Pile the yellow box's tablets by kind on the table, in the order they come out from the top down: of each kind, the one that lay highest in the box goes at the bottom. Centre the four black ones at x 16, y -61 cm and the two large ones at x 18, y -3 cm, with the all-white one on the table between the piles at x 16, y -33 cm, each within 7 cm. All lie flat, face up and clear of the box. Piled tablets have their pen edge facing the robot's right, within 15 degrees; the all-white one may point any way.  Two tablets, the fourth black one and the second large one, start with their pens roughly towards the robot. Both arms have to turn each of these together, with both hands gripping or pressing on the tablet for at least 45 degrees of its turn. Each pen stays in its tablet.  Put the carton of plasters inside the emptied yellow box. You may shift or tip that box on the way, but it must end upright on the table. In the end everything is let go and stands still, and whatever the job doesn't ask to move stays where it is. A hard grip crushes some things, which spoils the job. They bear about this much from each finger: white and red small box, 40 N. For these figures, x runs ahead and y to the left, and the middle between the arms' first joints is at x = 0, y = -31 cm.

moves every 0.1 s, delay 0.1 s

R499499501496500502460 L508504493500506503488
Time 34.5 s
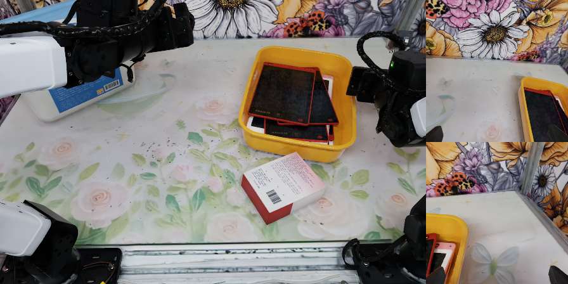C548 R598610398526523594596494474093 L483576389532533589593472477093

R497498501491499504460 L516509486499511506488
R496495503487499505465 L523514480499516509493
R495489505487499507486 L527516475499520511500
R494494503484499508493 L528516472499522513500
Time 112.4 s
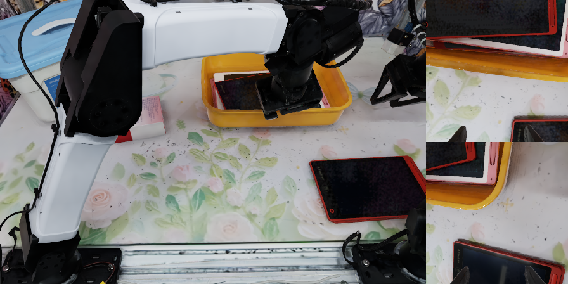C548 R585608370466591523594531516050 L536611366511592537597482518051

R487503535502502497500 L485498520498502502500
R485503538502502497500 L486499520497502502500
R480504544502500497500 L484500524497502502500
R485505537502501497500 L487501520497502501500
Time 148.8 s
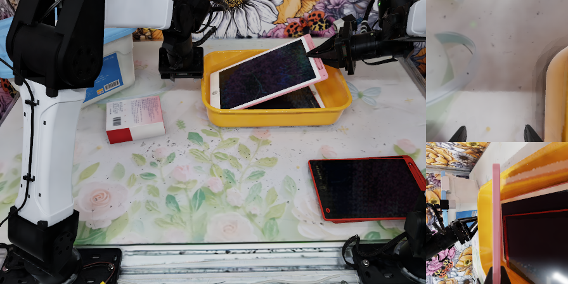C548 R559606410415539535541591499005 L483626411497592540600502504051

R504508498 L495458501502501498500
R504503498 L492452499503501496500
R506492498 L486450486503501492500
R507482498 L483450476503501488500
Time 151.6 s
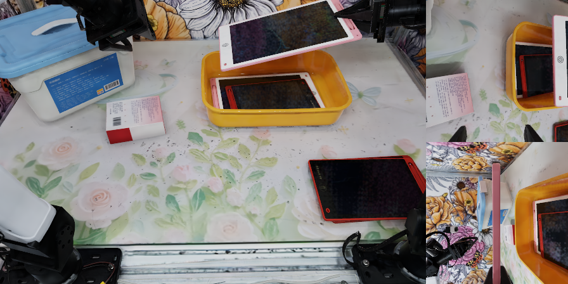C548 R569581410409523535524597499005 L468583385533581548592460503051

R500505500 L500499502
R500506500 L500499502
R500506500 L500499502
R500504500 L500499502
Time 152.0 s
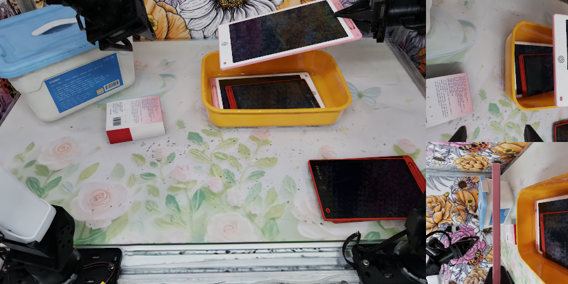C548 R569582410409522535523597499005 L468583385534581548592460503051

R500503501
R500503501
R500503501
R500502501
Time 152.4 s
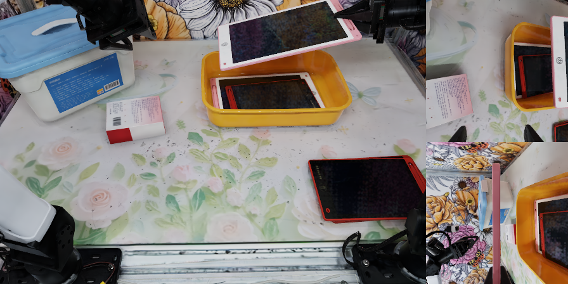C548 R569582410409522535523597499005 L469583386534581548592460502051

R500502501
R500502501
R500502501
R500502501
R500502501
R500502501
hold
R493506488
R486510476500501501496
R486508476
R482499475503500500496
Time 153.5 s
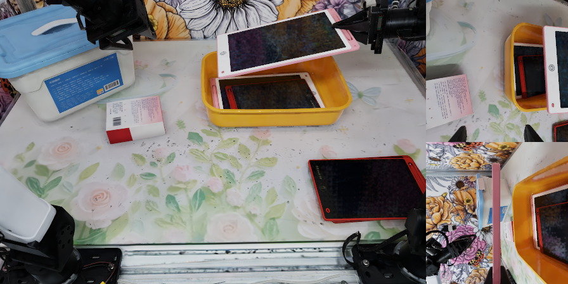C548 R567589403409523535522597492005 L469583386534581548592460502051

R480494477507500500496
R482497477506501500496
R480501474505501500496
R480501476505502500496
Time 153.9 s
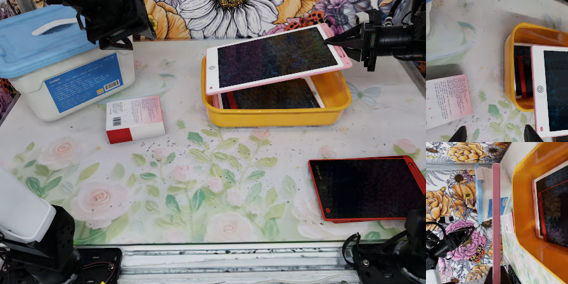C548 R561590394409521535520598494005 L469583386534581548592460502051

R481501476505502500496
R480501475505502500496
R480500476506503500496
R481502476506503500496
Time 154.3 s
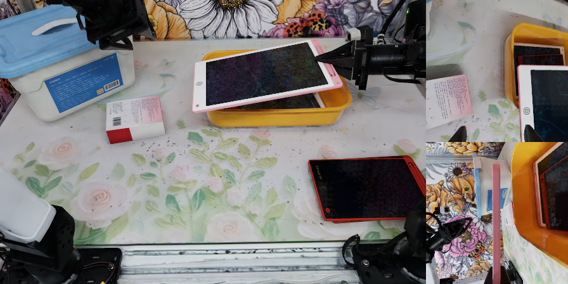C548 R554593383408520534519598493005 L469583386534581548592460502051

R480502475506503501496
R481502476507504501496
R482501478507505500496
R481500479507505500496
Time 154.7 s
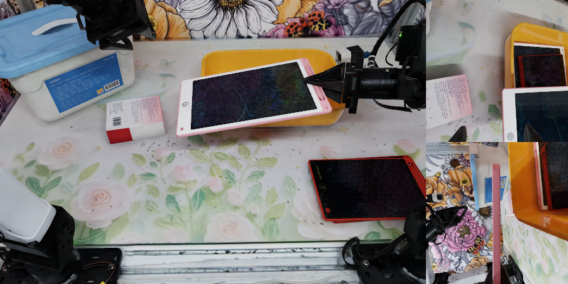C548 R546598370408519533518598492005 L469583386534581548592460502051

R480499480507505501496
R481500482507506501496
R475501487506506501496
R471499493507507501496
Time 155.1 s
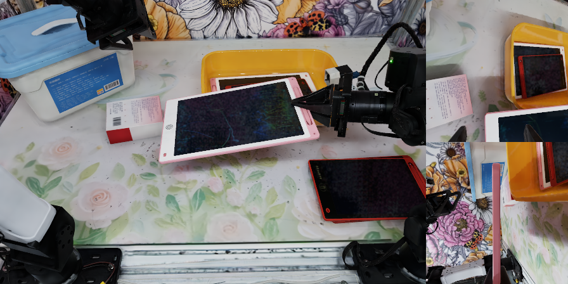C548 R539602359407519532518598492005 L469583386534581548592460502051

R472496499508507501496
R470495503508508501496
R468495507508509501496
R466496508508509502496
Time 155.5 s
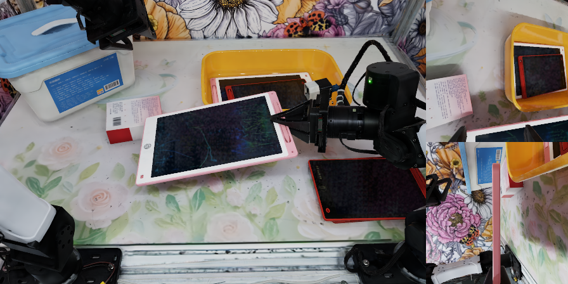C548 R527605353407521529520598493005 L469583386534581548592460502051

R466497509507510502496
R465494510508511503496
R465490511509510504496
R463486512510510505496
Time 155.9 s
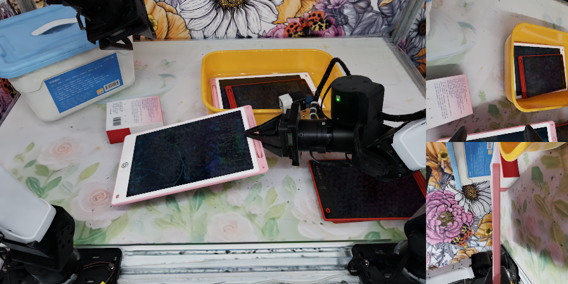C548 R515612348408526527525596491005 L469583386534581548592460502051

R459481514511510507496
R459476515512510508496
R457476514511509509496
R457477513510509510496
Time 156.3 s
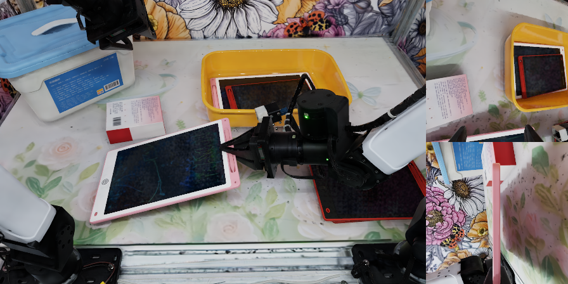C548 R503615345408529527528596492005 L469583386534581548592460502051

R457478512510509510496
R456479510509509510496
R455478509509509510496
R457478510508509510496
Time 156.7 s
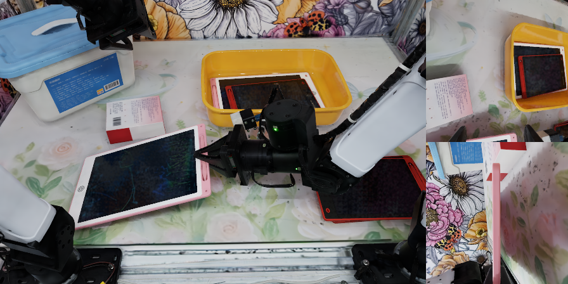C548 R490617343408528528528596494005 L469583386534581548592460502051

R456481508507508509496
R457484508507508509496
R459485507506508509496
R466491508506508508496
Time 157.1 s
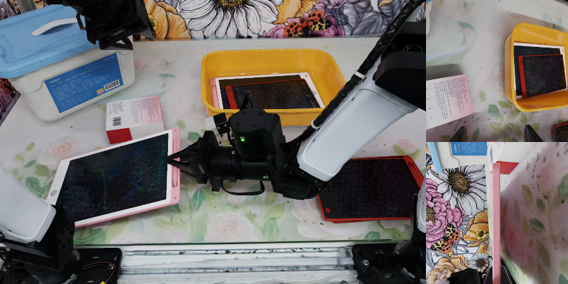C548 R477618340408527528527596497005 L469583386534581548592460502051

R474495509505508507496
R480497510505508506496
R486496511504508505496
R491499510504507504496
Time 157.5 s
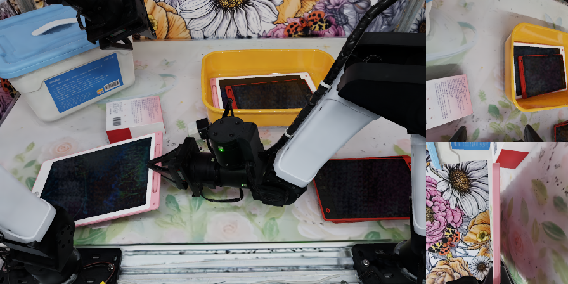C548 R471620340408524529525597498005 L469583386534581548592460502051

R494502510504507503496
R495504510503507503496
R495505510503507502496
R496507510503506501496
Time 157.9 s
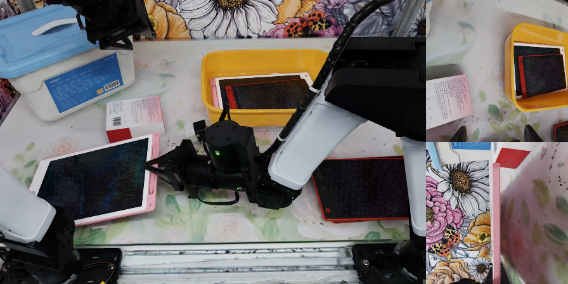C548 R469621340407523530523597498005 L469583386534581548592460502051

R496509510503506500496
R497510509503506500496
R498509509502506499496
R499508509502506499496
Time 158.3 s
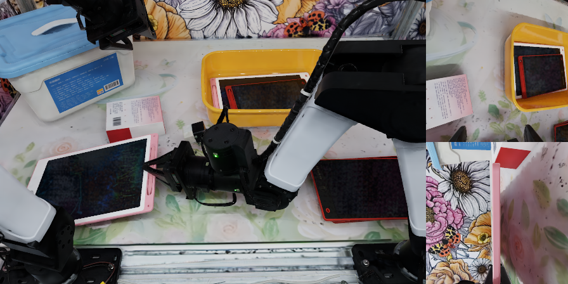C548 R469622340407522530522598499005 L469583386534581548592460502051

R500508508502506499496
R500508508502506499496
R500508509502506499496
R500507508502506499496
R500507508502506498496
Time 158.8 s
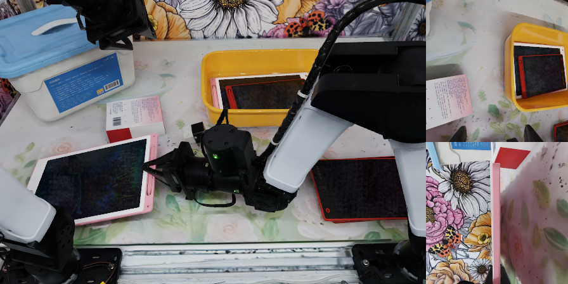C548 R468622340407521531521598499005 L469583386534581548592460502051

R502506507502505498496
R503505507501505498496
R503504506501503498496
R502505504501502498496
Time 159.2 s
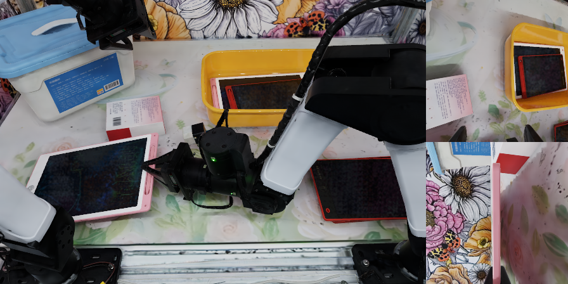C548 R468622342409520535521598499005 L469583386534581548592460502051

R501504501
R501504500
R501504499
R501504499
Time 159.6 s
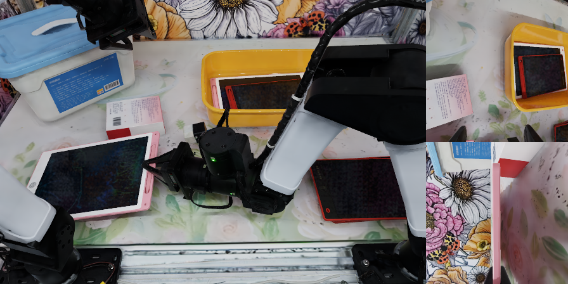C548 R468623342409520536522598500005 L469583386534581548592460502051

R501504499
R501504500
R501504499
R501504499
R501504499
R501504499
R501504499
R501504499
R501503500
R501503499
R500503499499500498540 L502501500
R498502499499500497540 L505502501499500501500
R496496499500500498533 L507504502
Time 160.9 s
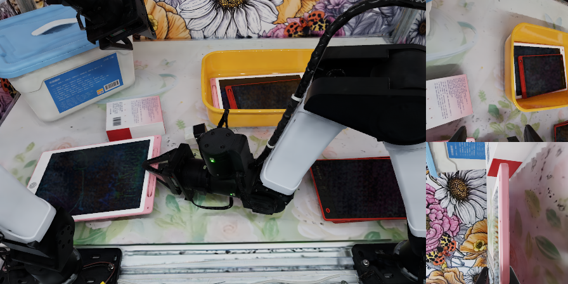C548 R469628342411528536529596498042 L469583386534581548592460502051

R491481500502499503507 L508505502
R488474500503499503500 L510506503
R487474499503498500500 L510506504
R489480498503498494500 L511507505499499501500
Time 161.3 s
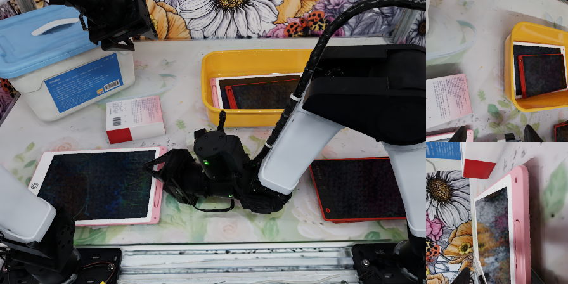C548 R469631343413534536536593497049 L470584386533581548592461503051

R492487496503498488500 L511508506
R496491495503498487500 L511508506
R500496494502498486500 L510507506
R503498494501498489500 L510506506499499501500
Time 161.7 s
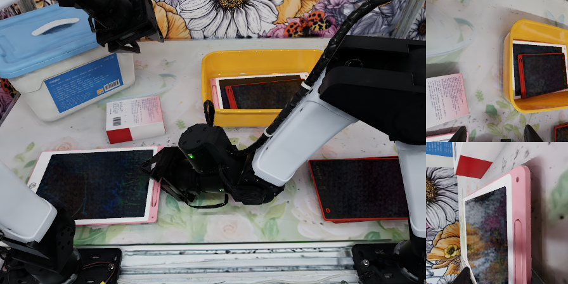C548 R468631342419546536549587499049 L472585386532582547592461504051

R506500493500498491500 L510507506
R512499493500499493500 L511508506
R516499492500499494500 L511505506
R524497491500499495500 L511503506
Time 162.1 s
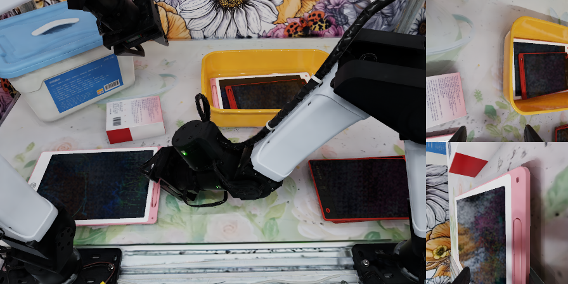C548 R470631342422551537555584500049 L474588387531583546593462505051

R529496490500499496500 L511503507500499501500
R530483491500499495500 L511504507
R527469494500499496500 L511505507
R523456498500499497500 L511502506
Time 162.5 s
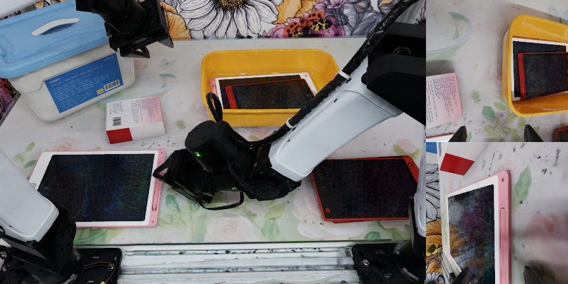C548 R479631339427558536562578499049 L476590387531584544593463506051

R518444501501498499500 L510500507
R513445504 L509500507
R516452513500498500500 L509500507
R519457519500497499500 L510501507501499500500
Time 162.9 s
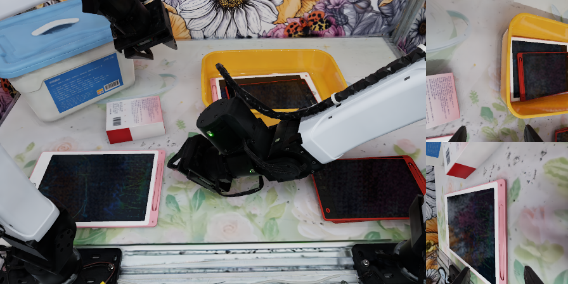C548 R486621340431563536568574499049 L478590388530584545593463506051

R522460521500496499500 L510501506
R523462522500494499500 L510501507500500501500
R522463521500493499500 L510500507
R523465524500492499500 L509500507
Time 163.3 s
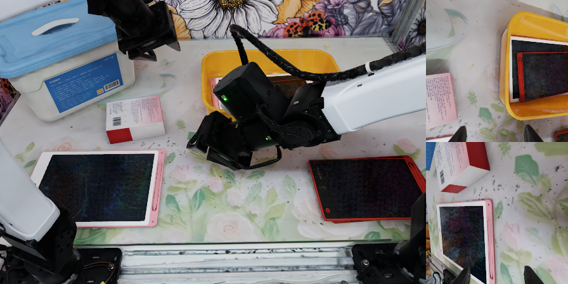C548 R497617349439571534575566497049 L480591389530584544593464506051

R514467516501493501500 L508500504
R514468516502492502500 L509501505
R516468518502492501500 L511502506
R521466525502492501500 L513504507500499501500
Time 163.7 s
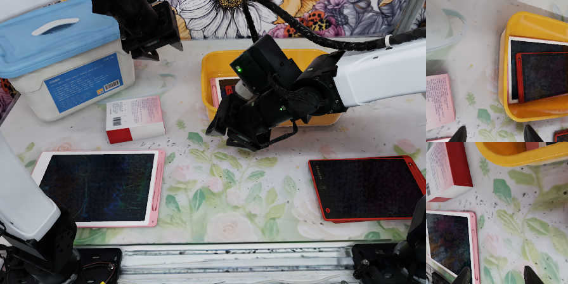C548 R506616355445578529581559497049 L481592389530585544593464506051

R514465521504494503500 L512502507
R514470519504493502500 L516503508
R516475519503492501500 L519505509500499501500
R521475526503492500500 L523508510
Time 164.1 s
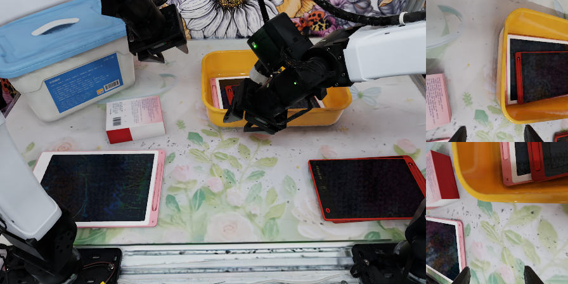C548 R515614362450582527585553498049 L484594389529586543594465507051

R514476524504494502500 L519506510
R514482522503493500500 L518507509500498501500
R516486522502492499500 L519506510500497501500
R522486529502493498500 L524508512500498502500
